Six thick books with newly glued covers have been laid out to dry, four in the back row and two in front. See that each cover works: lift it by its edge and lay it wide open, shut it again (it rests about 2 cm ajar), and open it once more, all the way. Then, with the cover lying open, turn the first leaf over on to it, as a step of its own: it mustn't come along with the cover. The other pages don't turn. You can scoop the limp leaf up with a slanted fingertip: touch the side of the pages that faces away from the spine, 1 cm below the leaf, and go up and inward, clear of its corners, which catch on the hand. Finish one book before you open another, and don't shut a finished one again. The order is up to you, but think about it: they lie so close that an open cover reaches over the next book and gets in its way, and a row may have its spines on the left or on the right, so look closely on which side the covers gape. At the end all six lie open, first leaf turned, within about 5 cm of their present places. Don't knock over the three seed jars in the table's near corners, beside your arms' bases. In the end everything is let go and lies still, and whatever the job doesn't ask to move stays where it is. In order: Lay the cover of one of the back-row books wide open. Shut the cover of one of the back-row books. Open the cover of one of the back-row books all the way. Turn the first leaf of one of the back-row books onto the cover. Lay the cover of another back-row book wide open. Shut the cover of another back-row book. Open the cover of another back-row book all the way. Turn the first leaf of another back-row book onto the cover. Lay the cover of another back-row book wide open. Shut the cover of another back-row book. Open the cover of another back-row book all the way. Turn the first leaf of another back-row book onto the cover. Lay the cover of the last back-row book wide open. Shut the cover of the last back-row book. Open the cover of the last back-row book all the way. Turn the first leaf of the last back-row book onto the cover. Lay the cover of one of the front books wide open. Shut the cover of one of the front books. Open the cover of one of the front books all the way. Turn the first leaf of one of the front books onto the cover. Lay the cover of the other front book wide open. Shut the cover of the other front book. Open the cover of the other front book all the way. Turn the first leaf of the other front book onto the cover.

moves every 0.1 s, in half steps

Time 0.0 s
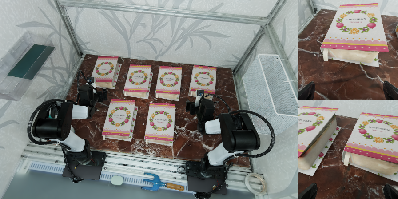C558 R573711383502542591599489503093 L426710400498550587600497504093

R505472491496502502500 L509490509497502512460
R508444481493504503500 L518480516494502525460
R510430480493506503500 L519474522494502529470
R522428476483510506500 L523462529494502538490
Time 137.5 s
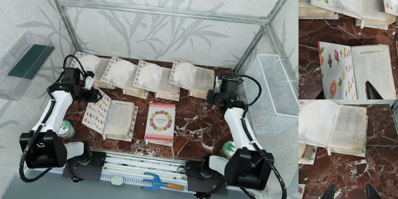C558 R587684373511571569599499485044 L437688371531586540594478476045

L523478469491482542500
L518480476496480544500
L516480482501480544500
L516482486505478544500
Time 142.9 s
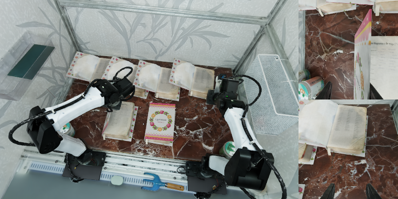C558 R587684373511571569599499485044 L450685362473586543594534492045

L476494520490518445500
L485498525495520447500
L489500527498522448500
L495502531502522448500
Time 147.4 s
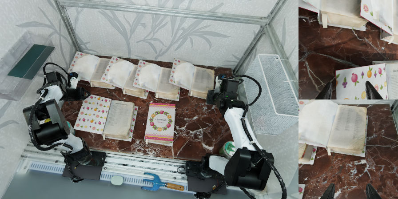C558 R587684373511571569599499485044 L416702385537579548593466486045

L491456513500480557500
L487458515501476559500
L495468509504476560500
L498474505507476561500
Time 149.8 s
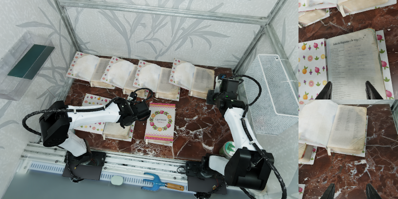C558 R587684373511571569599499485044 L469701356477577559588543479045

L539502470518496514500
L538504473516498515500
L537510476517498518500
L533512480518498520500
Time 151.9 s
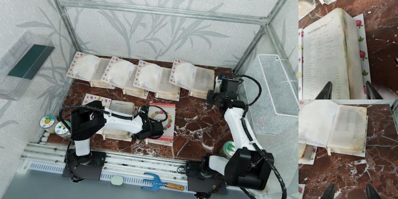C558 R587684373511571569599499485044 L478714348467572561582553481045

L484490512511500510500
L485490509509500509500
L490492507505500506500
L493496503
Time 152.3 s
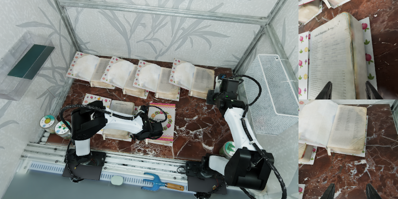C558 R587684373511571569599499485044 L477713349465568564580557483045

hold
hold
hold
hold
L486506509496494502500
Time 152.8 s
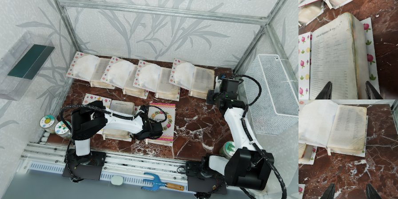C558 R587684373511571569599499485044 L476713350464568565580558484045

L471512518498488505500
L474492519497486504500
L484470512497490499500
L486448507497494499500
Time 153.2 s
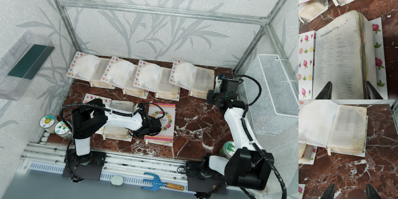C558 R587684373511571569599499485044 L473712352459567562580559488045

L485432505
L475420503
L464416504
L445414506
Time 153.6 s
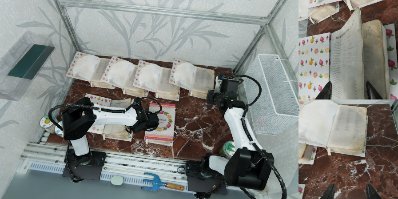C558 R587684373511571569599499485044 L468702354459568561581558490045

L435412507
L419418507
L409424508498504505500
L407440509498506505500
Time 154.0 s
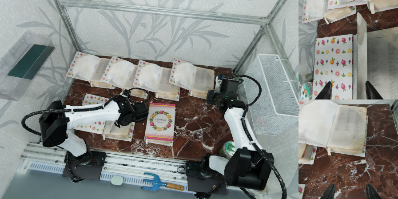C558 R587684373511571569599499485044 L455690356459568560582556492045

L409454510498508505500
L429468509498508505500
L436480510498510505500
L446488512499510503500
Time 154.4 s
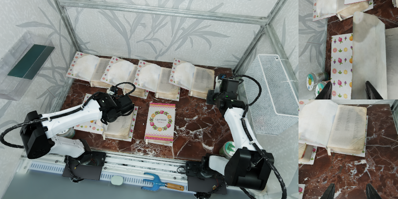C558 R587684373511571569599499485044 L441686356456568558580559492045

L449494513500510500500
L471490514503510496500
L484490517504510494500
L490492516504510494500
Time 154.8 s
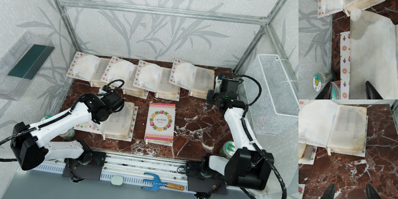C558 R587684373511571569599499485044 L432685357454568558579561491045

L490492516505508491500
L495492513505510491500
L502492513504510489500
L503494512504508489500
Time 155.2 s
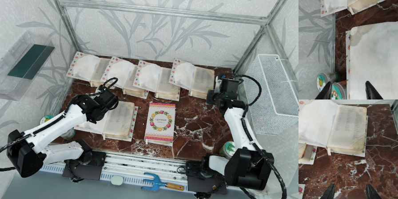C558 R587684373511571569599499485044 L427685357454567558578562490045

L504494514504508489500
L504496514504508489500
L508496512506508488500
L514494511506508488500
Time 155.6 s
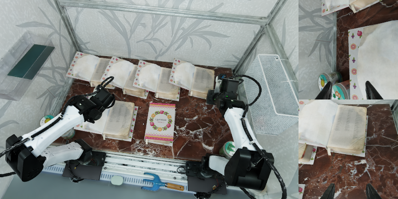C558 R587684373511571569599499485044 L425685358453567557577563490045

L519494511506508488500
L519494513505506487500
L519494513507506486500
L519492513507506486500
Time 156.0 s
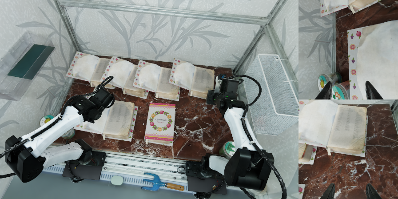C558 R587684373511571569599499485044 L425685358455568558578561488045

L518492509507504488500
L512494507506502493500
L509496505
L505498502
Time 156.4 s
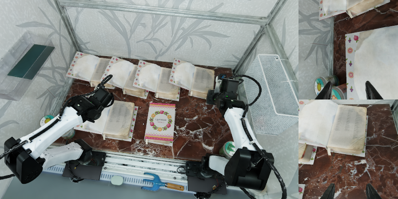C558 R587684373511571569599499485044 L427684359458568560580559489045

hold
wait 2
R481488487505506511500 L495486509504496485500
R461478474508510523500 L491476518505490469500
R444478460511512532500 L479474536508488456500
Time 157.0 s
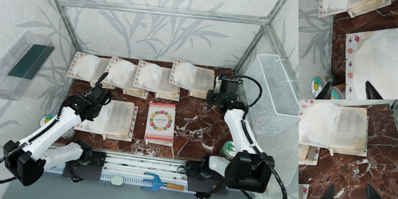C558 R585682371509570571598504483044 L425683360461571559585552494045

R435486451511514537500 L478476552513490452500
R433506447507514539500 L479490563511496453500
R434518449505514539500 L486494573512502455500
R435524451505516538500 L488498578514504454500
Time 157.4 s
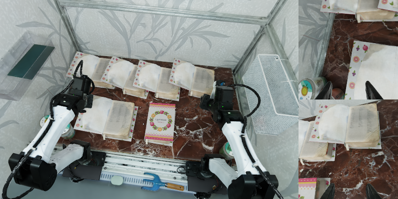C558 R574681363500566575596522480044 L417683367470577557595531508045

R438522454506518537500 L493500583516506455500
R444522456507518534500 L492504581519504451500
R450520459508520532500 L494506580521504450500
R452520463508522532500 L502500561519506465500
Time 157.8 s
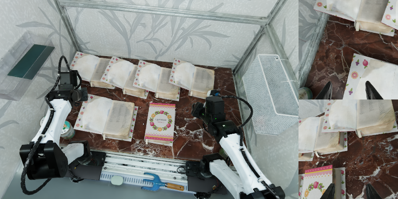C558 R562686355492564576590537478044 L412687377485580559599508515045

R452522468510522531500 L514492540517510479500
R457524469511524532500 L518486525513510490500
R460526470513526532500 L512490516508508494500
R461526474513526532500 L507492510507506497500
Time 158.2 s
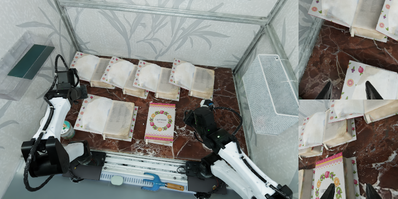C558 R552692348486561578584550476044 L413687380491578562599501512045

R463526478515526531500 L504494509505504497500
R465526481515528533500 L503494507
R463524482516530534500 L502498504
R464524484515530537500
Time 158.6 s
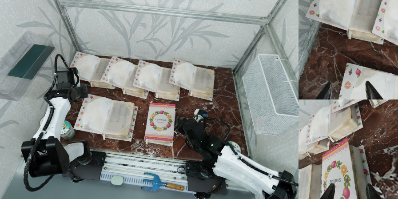C558 R543698342482556581575561475044 L414686381493577564599500511045

R465522488515532537500
R483512497514528529500
R501514506512524521500
R515516513511520515500
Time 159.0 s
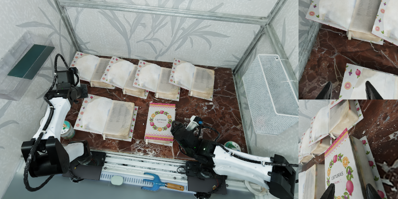C558 R538704340482552583566569471044 L414686381493576564599500510045

R516524510509514509500
R512516507508510507500
R501506502506504504500
R495500498505500502500
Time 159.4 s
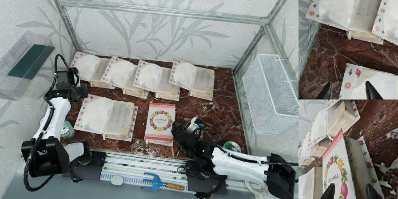C558 R539706340482550585563572471044 L414686381493576564599500510045

R493502494504498500500
R493506490503496496500
R495508489503496496500
R495508489502496495500
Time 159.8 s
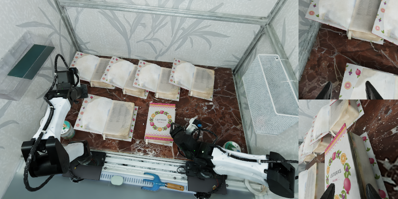C558 R537707339478550584564572474044 L414686381493576564599500510045

R498508492
R503506496
R506504499
R507500501
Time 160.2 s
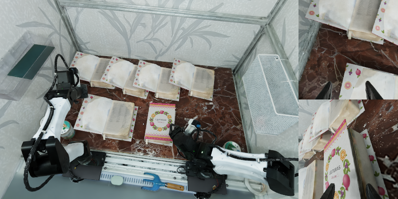C558 R536707338478550583565571475044 L414686381493576564599500511045

R507500501
R507500501
R507502501
R506502499
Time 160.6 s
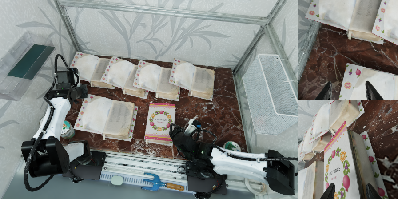C558 R536707338479549584565571475044 L414686381493576564599500511045

R504502500
hold
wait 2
R493506490497492499500
R484512481496486497500
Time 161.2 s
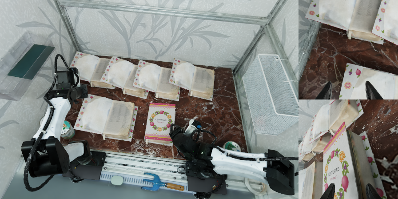C558 R536708337479549584566571475044 L414686381493576564599500511045

R465512463498474496500
R448508451498466496500
R460488457497474499500
R479468470498486501500
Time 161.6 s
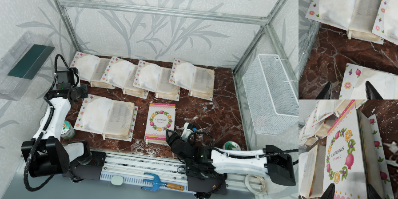C558 R530709330467551580570569485044 L414686381493576564599500511045

R482450484501494488500
R474434492504496476500
R462430494505494464500
R460434495507494459500
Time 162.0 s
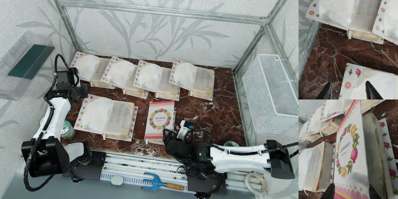C558 R525700329470552580578562489044 L414686381493577564599500511045

R456438496509494458500
R454442497512492455500
R451448499513490452500
R447450501513486452500
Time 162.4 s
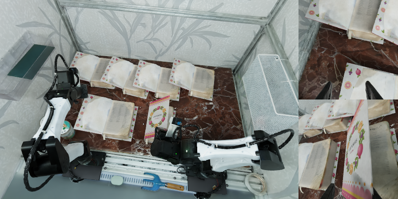C558 R515692328478554581590544495044 L414686381493577564599500511045

R445460501514484449500
R444466502515480447500
R446476503516478444500
R448482507516476444500
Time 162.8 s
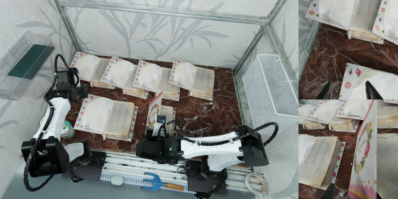C558 R505688329483554583597522506044 L414686381493577564599500511045

R451488508515472447500
R450490510515470447500
R448494511514468449500
R442496514514468449500
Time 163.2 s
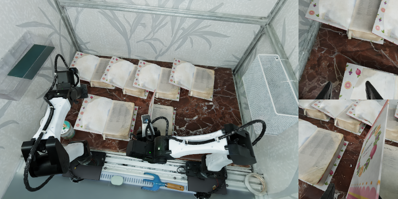C558 R497689329485553583598495521044 L414686381493577564599500511045

R440502517513466452500
R436504519514464454500
R437510521512464455500
R433514523511464457500
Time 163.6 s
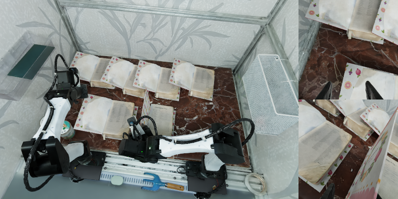C558 R489692332484552584589470535044 L414686381493577564599500511045

R432518519509462458500
R433522516509462458500
R433524512507460459500
R434526509508460461500
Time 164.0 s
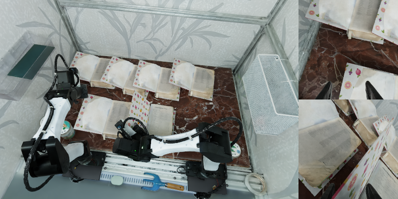C558 R482697334481552584572449547044 L414686381493577564599500511045

R435530508510460460500
R438532509511462462500
R442530508512464464500
R446526508512466470500
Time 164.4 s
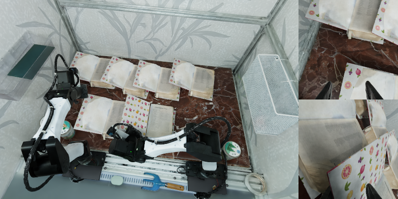C558 R476704334478551583550433555044 L414686381493577564599500511045

R452518507510470475500
R461506507507480486500
R468506506506484490500
R469508506506486493500
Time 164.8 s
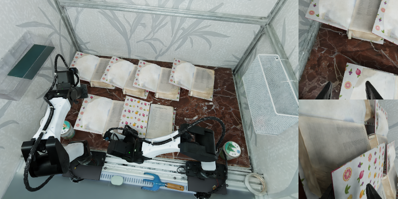C558 R472707334475550583537425556044 L414686381493577564599500511045

R469510506506486493500
R471512505506488493500
R474514506506488493500
R476514505506488493500
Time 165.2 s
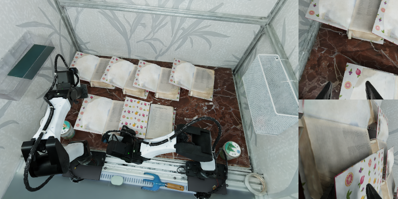C558 R470709335473548583530422555044 L414686381493577564599500511045

R479512503504490494500
R484510503502492495500
R488508503
R490506502
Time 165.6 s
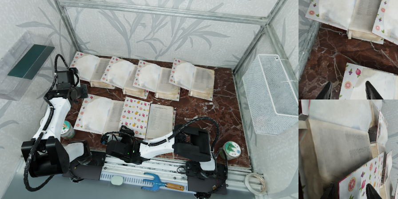C558 R468709335471547583526420554044 L414686381493577564599500511045

R492506502
R492508502
R493506503
R495504503
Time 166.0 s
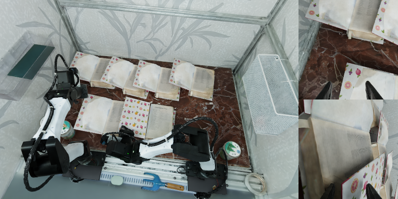C558 R468710335471548583525420554044 L414686381493577564599500511045

R494500501
R494496501
R495496498
R496496500
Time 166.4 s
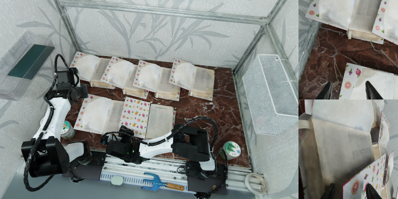C558 R468710335471548583525420555044 L414686381493577564599500511045

R496496500
hold
hold
hold
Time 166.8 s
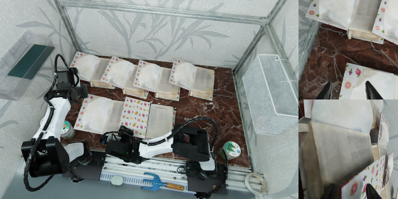C558 R467710335470548583526421555044 L414686381493577564599500511045

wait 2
R513478500493510512500
R526454499486520522500
R537436498480530534500
R541416498480534542500
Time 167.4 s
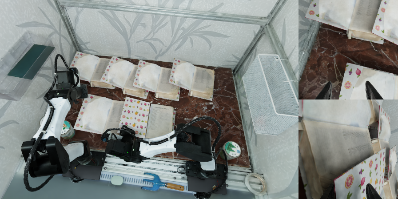C558 R470707335473551582536426557044 L414686381493577564599500511045

R546418498480538547500
R552428498483540548500
R556436498485540547500
R559438499487542548500
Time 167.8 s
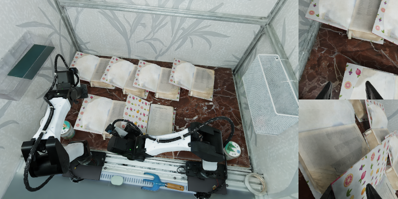C558 R475698334476554581560443556044 L414686381493577564599500511045

R565440498489542547500
R571444495491544546500
R576448493493544545500
R582454490495544545500
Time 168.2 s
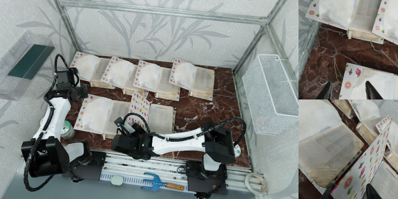C558 R481691332478555581580463547044 L414686381493577564599500511045

R585460489496544544500
R588462489496544544500
R588466489496544544500
R586470490496542544500
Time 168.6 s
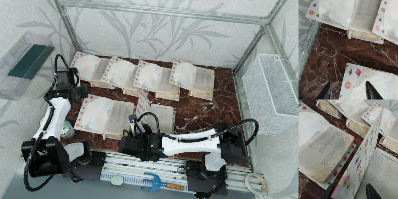C558 R490687330481555581594485532044 L414686381493577564599500511045

R585476493496542544500
R585482493496540544500
R586488495495536545500
R588492494495534545500
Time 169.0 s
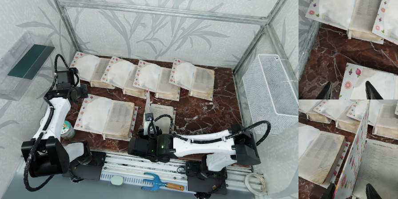C558 R500685329482555582598510515044 L414686381493577564599500511045

R589502496493532545500
R590512498491530546500
R589526500491526546500
R584534500489522547500
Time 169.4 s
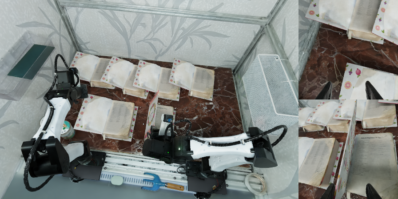C558 R513687328480555581595533501044 L414686381493577564599500511045

R572546502488518545500
R558554501490514545500
R547564502489510543500
R537564503491508542500
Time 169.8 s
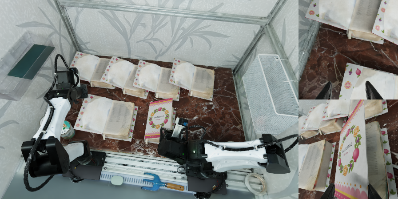C558 R524696328476555580586551491044 L414686381493577564599500511045

R519540502494506534500
R508532503497504530500
R504530503497504530500
R508536503498502528500
